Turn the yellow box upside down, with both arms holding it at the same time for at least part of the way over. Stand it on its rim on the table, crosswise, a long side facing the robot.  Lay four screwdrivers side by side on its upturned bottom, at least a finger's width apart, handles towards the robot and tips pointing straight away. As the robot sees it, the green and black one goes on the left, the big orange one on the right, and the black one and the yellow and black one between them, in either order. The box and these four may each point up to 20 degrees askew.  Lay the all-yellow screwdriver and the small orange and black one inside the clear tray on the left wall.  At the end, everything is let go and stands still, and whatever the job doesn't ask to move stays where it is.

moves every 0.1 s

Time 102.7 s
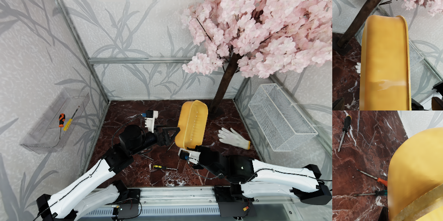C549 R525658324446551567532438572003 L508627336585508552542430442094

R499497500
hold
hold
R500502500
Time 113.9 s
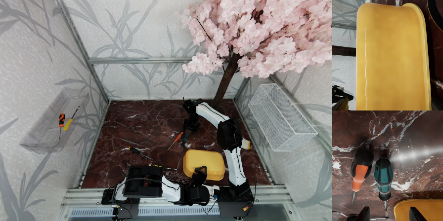C549 R534702370483597480595510471045 L553708310559540570494589454086

R498506499 L486509481501500511500
R498506499 L491485478501502510500
R499506499 L497457481501502506500
R499504499 L495443486501505508500
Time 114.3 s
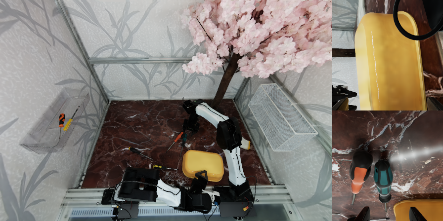C549 R534703370484596479595509470045 L552703304558544569486589456085

R499502499 L489445490502508512500
L465472500503512526476
L446496508504516539476
L427511522501516545487
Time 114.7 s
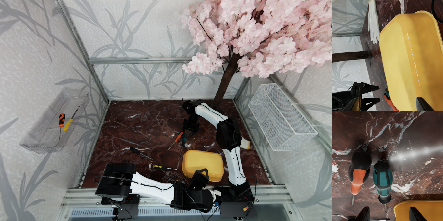C549 R534704370484596479595509469045 L545687304557549566471587460062

L414518535498514548500
L407525542493510547500
L407528539489508545500
L406532533483506543500
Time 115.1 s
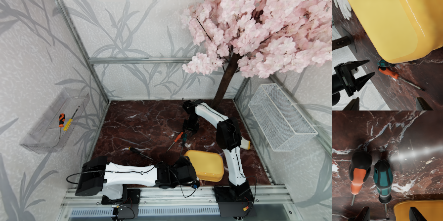C549 R534703370484596479595509470045 L520687321537569562443570457062

L405534528479505541500
L404531522473502536500
L405527517468500532500
L407520511463497526500
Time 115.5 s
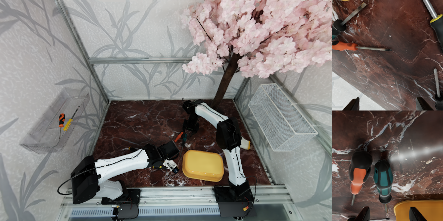C549 R534703370484596479595509470045 L491694336507588548431538439062

L413512507460496520500
L417508509458493511500
L420509510457491505500
L426513512462489499500
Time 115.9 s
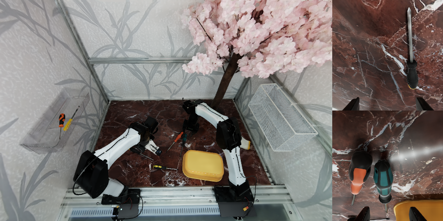C549 R534703370484596479595509470045 L462694349491598519444510418062

L435516513467489494500
L454522500473493492500
L470526490478496492500
L490522478482501493500
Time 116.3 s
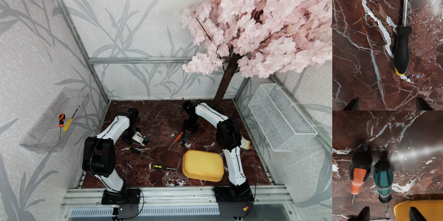C549 R534703370484596479595509470045 L443700356492600499458496409062

L502517474485503494500
L506512475487503494500
L506510476488502495500
L506508479489502495500
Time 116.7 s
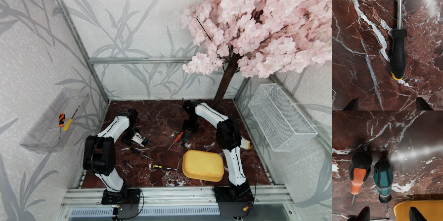C549 R534704370484596479595509470045 L443702355493600497456494410062

L505508479490502496500
L505508479490502496500
L505508479489501496500
L504505482491501496500
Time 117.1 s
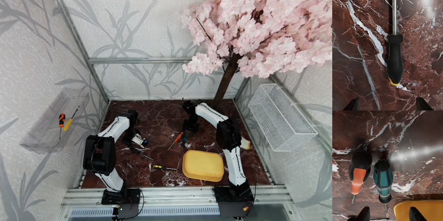C549 R534704370484596479595509470045 L444703353495600493455492411062

L503503486493501497500
L501501490495500499500
L500500494
L499500497
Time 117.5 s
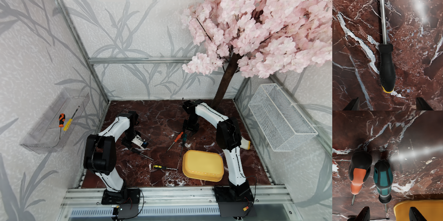C549 R534704370484596479595509470045 L445704350497599488454488412062

hold
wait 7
R495509502
R490519505501500500500
R487531501
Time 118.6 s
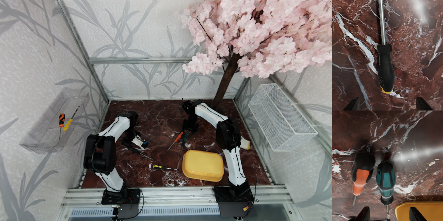C549 R532705370483597480595510470045 L445704349497599487455487412062

R486541497498499498500
R492539493497500498500
R495532494497500498500
R499520496
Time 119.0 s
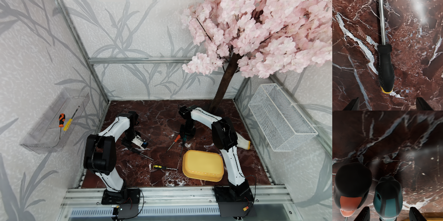C549 R530715367486596476596507471045 L445704349497599487455487412062

R500514499
R499511500
R500508499
R499505501
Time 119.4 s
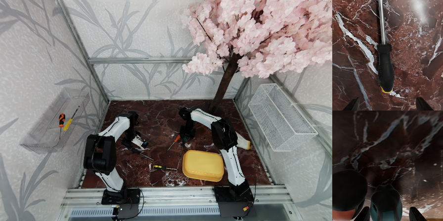C549 R530717366486596477595507471045 L445704349497599487455487412062

R499504500
R499504500
R500504500
R500504500
R500504499
R500504499
R501503499499500499473
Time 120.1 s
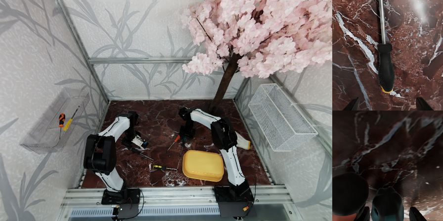C549 R530717366485596477595507471039 L445704350497599487455487412062

R500502499499500499473
R500501500499500499485
R501500500499500499490
R501500500499500499490
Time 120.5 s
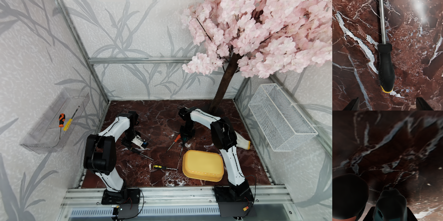C549 R529718366485596476595507470029 L445704350497599488455487412062

R501500500500500499490
R503500496498500498490
R505499493496500498490
R507489488494500497490
R510480484491499495490
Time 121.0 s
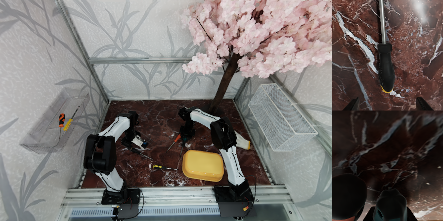C549 R530717365487596474595505470029 L445704350497599488455487412062

R509461490495496497490
R503443503502492501490
R502438501507480505490
R504439493510469506490
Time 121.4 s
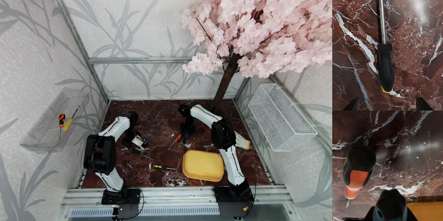C549 R530707366489596473598505478029 L445704350497599488455487412062

R509444474509454506490
R509443464511443506490
R511446458511433507490
R514452456510428507490
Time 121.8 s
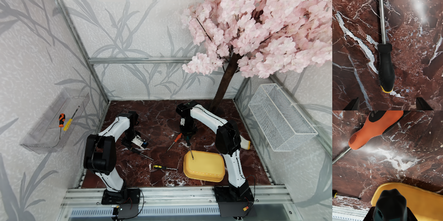C549 R531695356498597477595509531029 L445704350497599488455487412062

R516462462509425506490
R517470467509424505490
R516477473508423504490
R515480477508423504490
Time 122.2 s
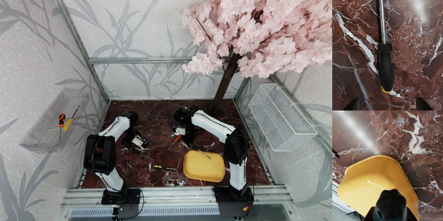C549 R535689343510598483550510586029 L445704350497599488455487412062

R510483483508423504490
R508486486508423503490
R504488489507423502490
R502490490507423501490
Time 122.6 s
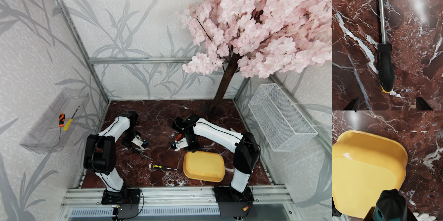C549 R538689336518598495479508597029 L445704350497599488455487412062

R499491491507423500490
R498491491507423499490
R493489491508426499490
R490488490509429499490
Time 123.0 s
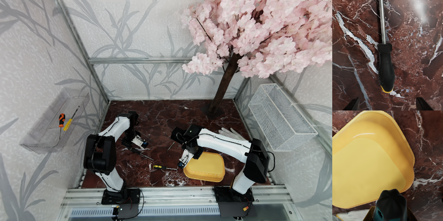C549 R537689331518598511419508559029 L445704350497599488455487412062

R487490490510439500490
R486493490510447501490
R492501492508462501490
R498508494506473501490
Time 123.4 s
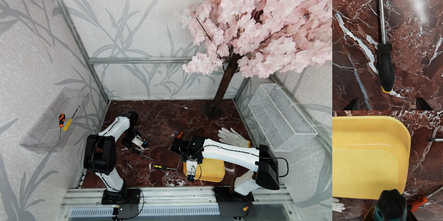C549 R534691325512597522401509514029 L445704350497599488455487412062

R502507499505484501490
R502504502504491502490
R499496505504495504490
R498492505504496505490
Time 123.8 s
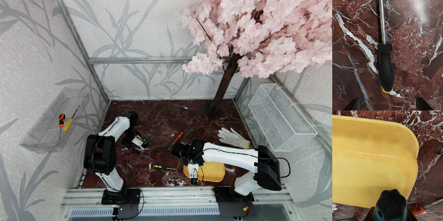C549 R535695324512597523401511505029 L445704350497599488455487412062

R499491504504497504490
R500491504504498504490
R501491504504498504490
R501491503504498504490
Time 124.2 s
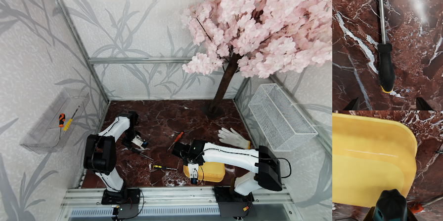C549 R534695324511596524401510504029 L445704350497599488455487412062

R501491503503498503490
R500494503
R500498502
hold
